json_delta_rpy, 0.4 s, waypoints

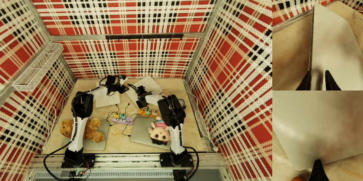R 416 -110 24, 37 7 -93, 43 -89 10, 0. L 554 23 79, 42 -71 -56, -77 -61 20, 25. Camera -130 -71 870, 64 1 -77, -1 -100 -2

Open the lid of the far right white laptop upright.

{"right": {"position": {"x": -10.4, "y": 2.9, "z": -24.4}, "rotation": {"roll": 0.0, "pitch": 3.4, "yaw": 1.0}}, "left": {"position": {"x": -18.3, "y": -26.5, "z": 25.7}, "rotation": {"roll": -2.9, "pitch": 0.5, "yaw": -3.8}, "grip": 0.24}}
